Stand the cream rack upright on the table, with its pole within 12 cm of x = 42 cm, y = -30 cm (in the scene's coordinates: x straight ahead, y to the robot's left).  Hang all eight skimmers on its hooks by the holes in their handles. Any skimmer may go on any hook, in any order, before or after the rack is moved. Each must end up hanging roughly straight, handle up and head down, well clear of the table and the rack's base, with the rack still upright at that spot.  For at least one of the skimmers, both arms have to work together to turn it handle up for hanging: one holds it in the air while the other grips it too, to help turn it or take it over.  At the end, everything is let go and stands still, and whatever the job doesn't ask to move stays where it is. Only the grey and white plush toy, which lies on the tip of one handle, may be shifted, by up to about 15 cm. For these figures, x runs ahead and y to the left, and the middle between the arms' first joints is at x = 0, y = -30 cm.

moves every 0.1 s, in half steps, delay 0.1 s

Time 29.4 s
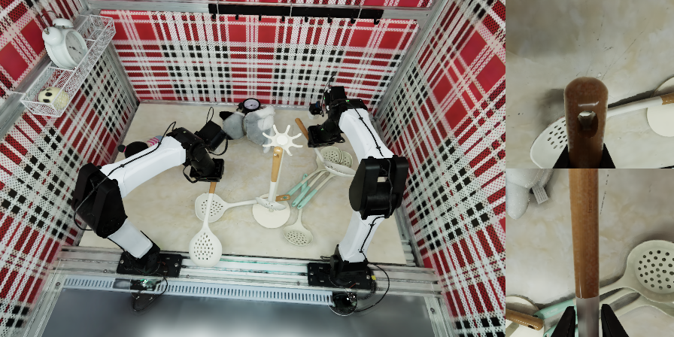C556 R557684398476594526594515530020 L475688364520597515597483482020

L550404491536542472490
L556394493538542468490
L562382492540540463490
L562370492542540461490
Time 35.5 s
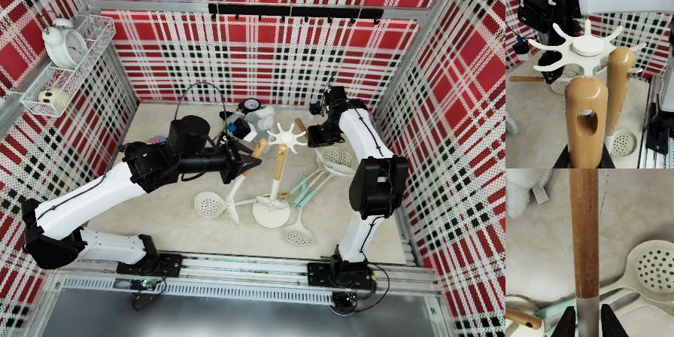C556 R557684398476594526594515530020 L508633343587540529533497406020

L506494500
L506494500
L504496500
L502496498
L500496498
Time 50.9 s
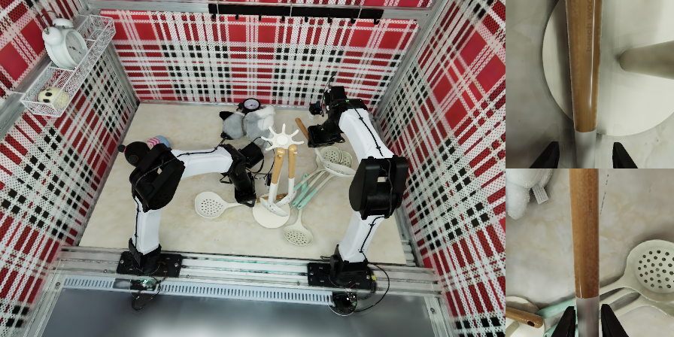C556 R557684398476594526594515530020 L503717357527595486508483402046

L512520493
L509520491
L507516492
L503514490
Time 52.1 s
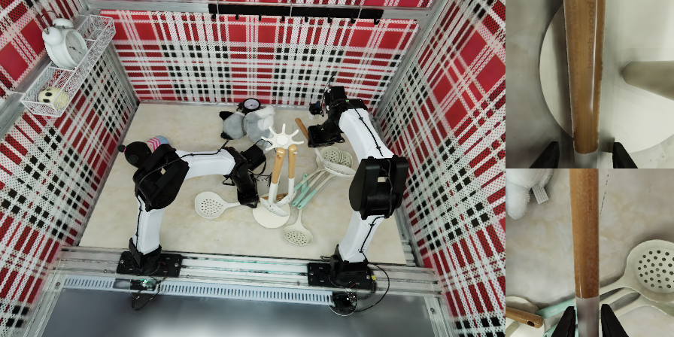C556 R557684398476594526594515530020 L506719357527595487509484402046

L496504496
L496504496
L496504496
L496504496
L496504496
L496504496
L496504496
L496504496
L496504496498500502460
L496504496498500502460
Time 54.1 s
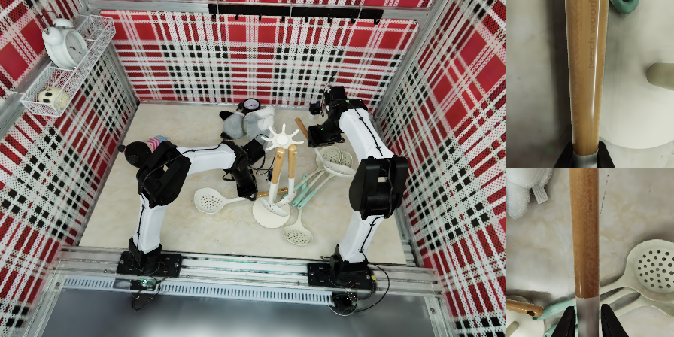C556 R557684398476594526594515530020 L504718366526596487518482403020

L496488564502478498490
L502498558502482498490
L505504552504484496490
L502500538506488496516
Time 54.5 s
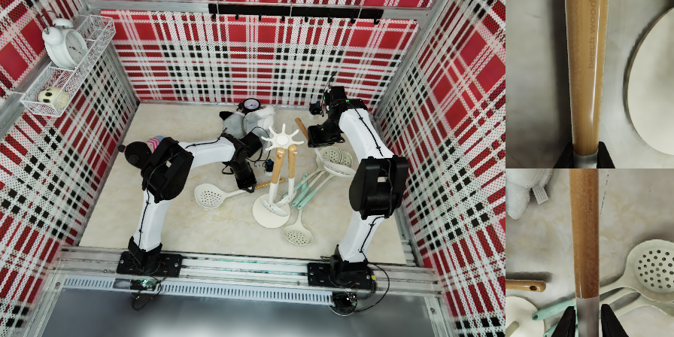C556 R557684398476594526594515530020 L503720372526596488526481405020

L504500528506492496516
L504500526506494498515
L500502526506496500500
L500502524506496500500
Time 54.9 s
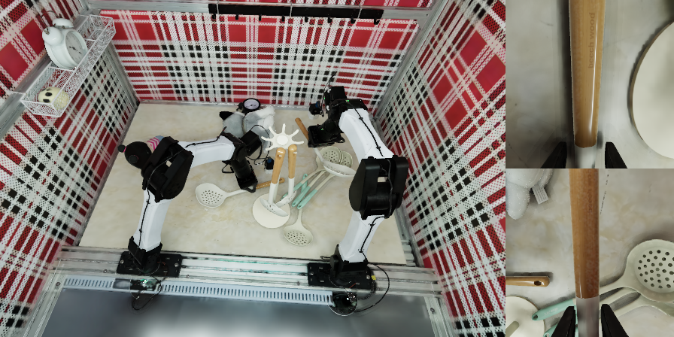C556 R557684398476594526594515530020 L504719372527595488527480406034

L500502524506496500500
L499488522506496500500
L499474518
L503452510
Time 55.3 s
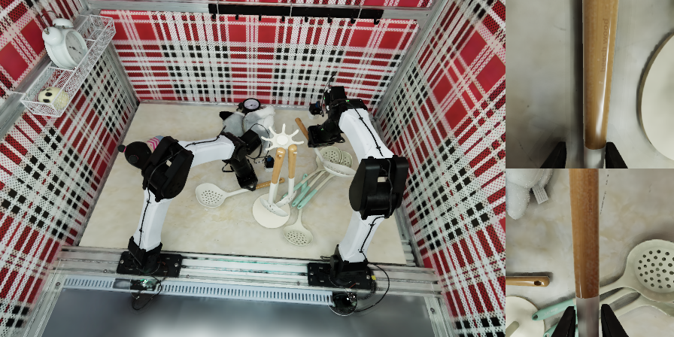C556 R557684398476594526594515530020 L504719375527596491528483406035

L506430502502500500500
L518404501510500505527
L524388499517500511527
L526380494523500517515
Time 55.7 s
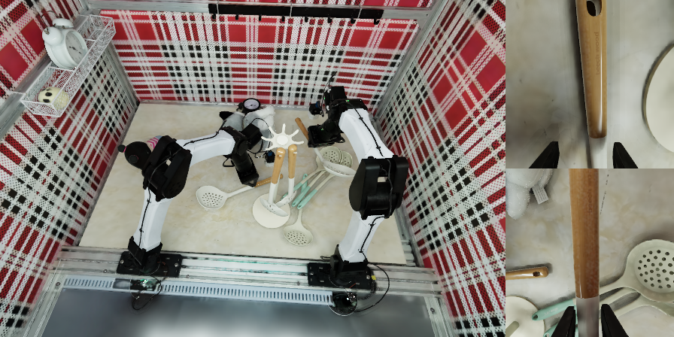C556 R557684398476594526594515530020 L506709379523597498531491405061

L527380484527500520500
L513398479523498521500
L501414480519496519500
L489444485511496513500
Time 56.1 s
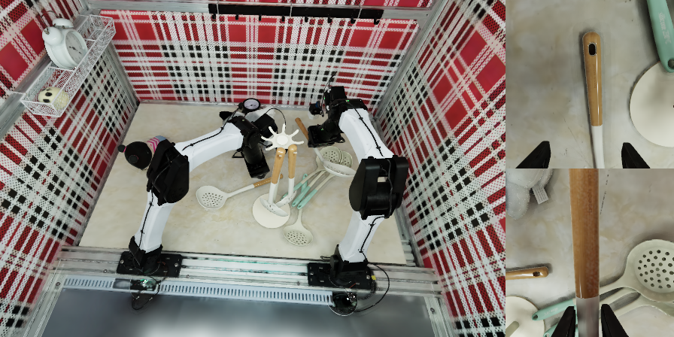C556 R557684398476594526594515530020 L511697378516598510530505405061

L487464485505496510500
L489478487
L495478486
L501476488
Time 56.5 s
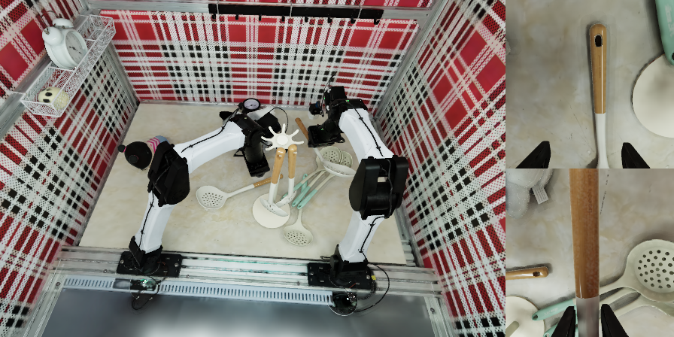C556 R557684398476594526594515530020 L508695378510599512532509406061

L505474488
L507476490
L505480492
L503484492
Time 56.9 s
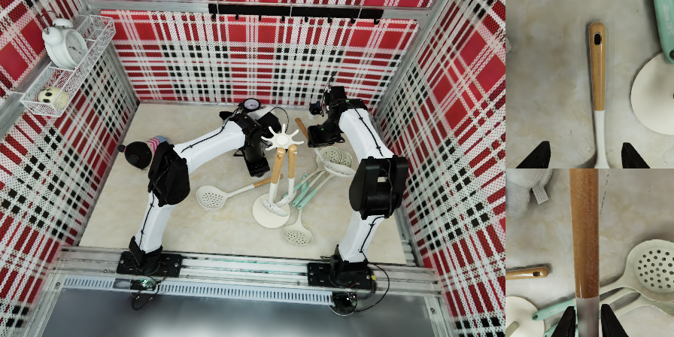C556 R557684398476594526594515530020 L509694377510599512532508406061

L502486496
L500488498
L502488500
L502488500
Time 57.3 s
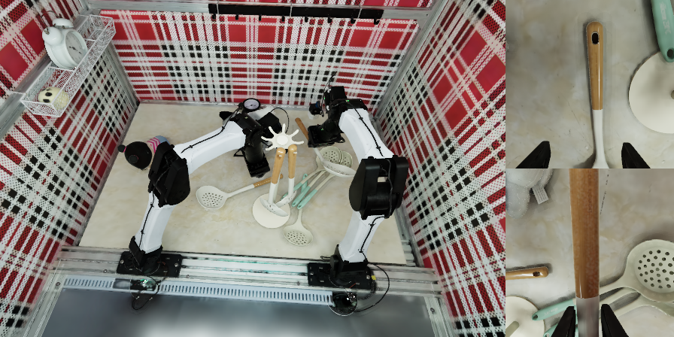C556 R557684398476594526594515530020 L509694377510599512532508406061

L502488500
L502490500
L502494500
hold
hold
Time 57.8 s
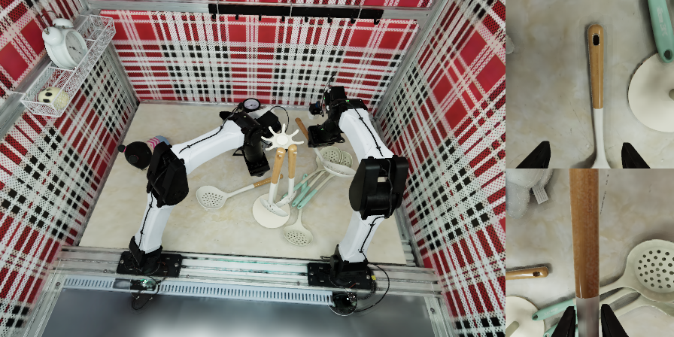C556 R557684398476594526594515530020 L509692377511599513532509406061

hold
L516528503496498498489
L533554508494496496489
L545574511492494497493
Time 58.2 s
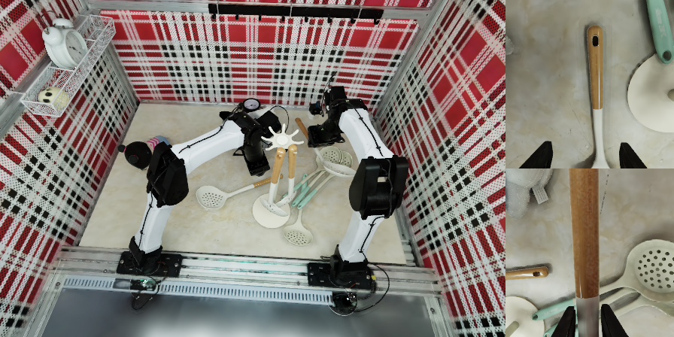C556 R557684398476594526594515530020 L510692377513598513533508406051

L547602513490494499500
L545616513488494501500
L539610512490494501500
L527586508492494500500
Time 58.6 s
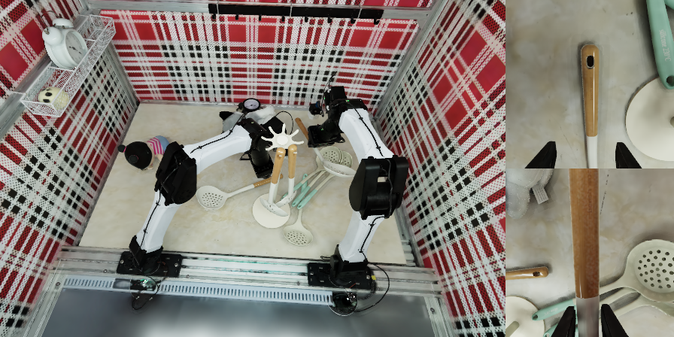C556 R557684398476594526594515530020 L517705379514599509535504406051

L520576507494496500500
L516572503494496500500
L510578501494498502500
L506584498492498506500
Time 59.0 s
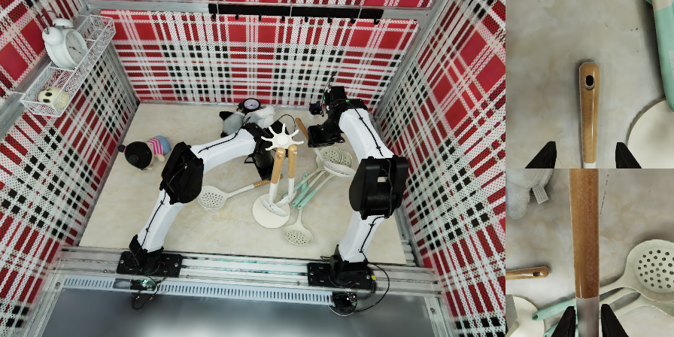C556 R557684398476594526594515530020 L520708381518598510537503407051

L500580494491498509500
L500574494491500509500
L498568494493500508500
L498568494492500506500
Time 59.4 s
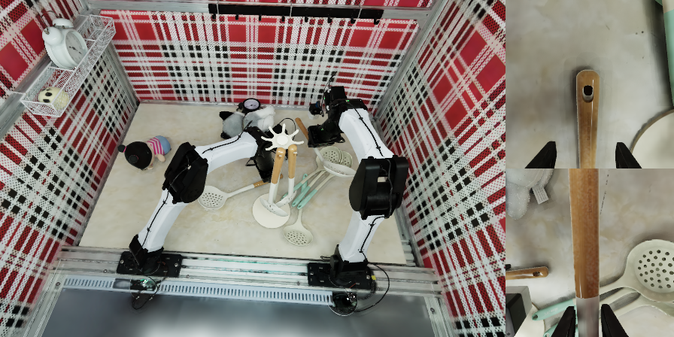C556 R557684398476594526594515530020 L521712381518598510537503407051

L496570494493500508500
L494572492493500508500
L492568493493500508500
L491562491493500508500
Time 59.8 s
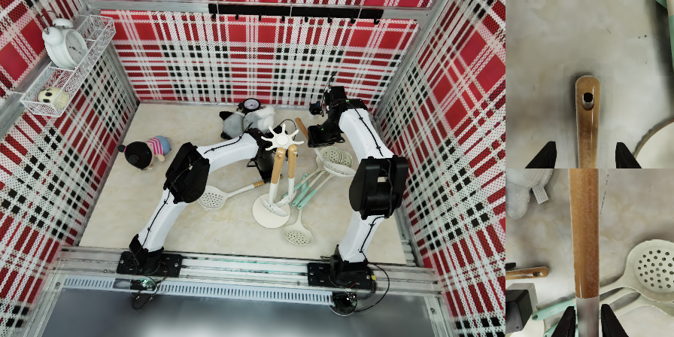C556 R557684398476594526594515530020 L521714381518598510537503407051

L492556493493500508500
L492554493493500508500
L489556491493500508500
L491556491493500508500
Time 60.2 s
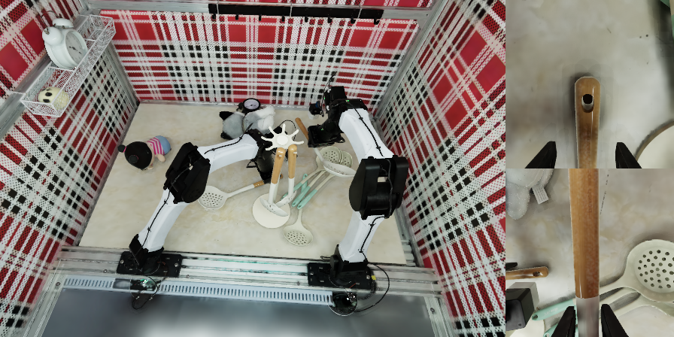C556 R557684398476594526594515530020 L521716381518598509537502407051

L489550491493500508500
L494532494494500506500
L498510498
L498504498
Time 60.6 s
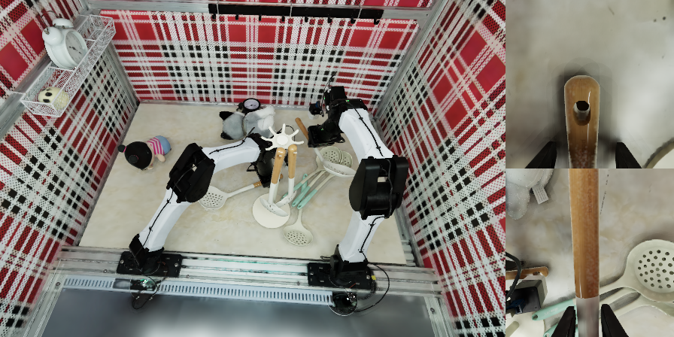C556 R557684398476594526594515530020 L521720380515599507537501407051

L498504498
L498504498
L498504498
L498504498
L498504498
L498504498
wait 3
L498504498500500502460
L498504498500500502460
L496502500500500502467
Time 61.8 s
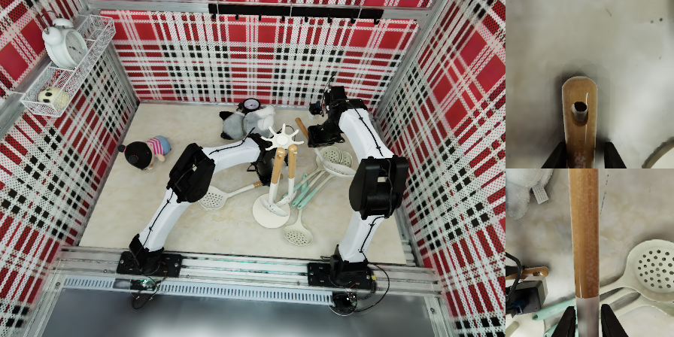C556 R557684398476594526594515530020 L521720380516599507537500407020

L496502500500498502481
L496502500500498502481
L496502500500498502481
L494474504
L494446506500498500490
L491402509503496490490
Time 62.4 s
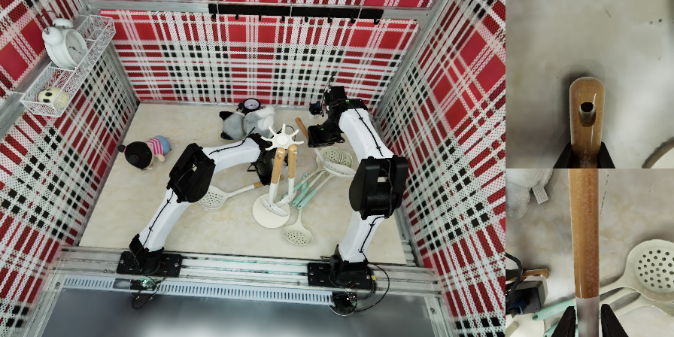C556 R557684398476594526594515530020 L521720380515599506537500407020

L487358511507494482490
L481324509514492463490
L489330513516494463490
L497358516516496467490
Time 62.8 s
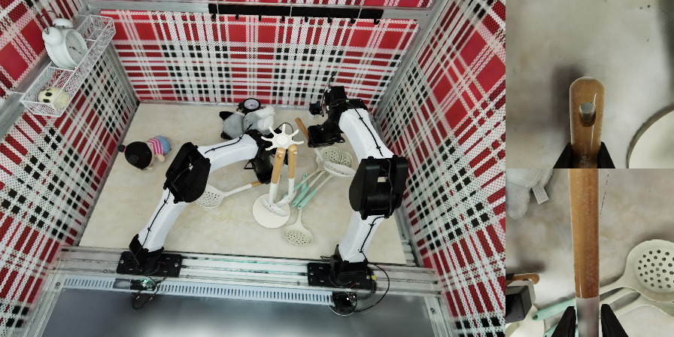C556 R557684398476594526594515530020 L516708378519598506540498408020

L501360518519496459490
L486364495521494453490
L469338478528492442490
L488338495531492446490
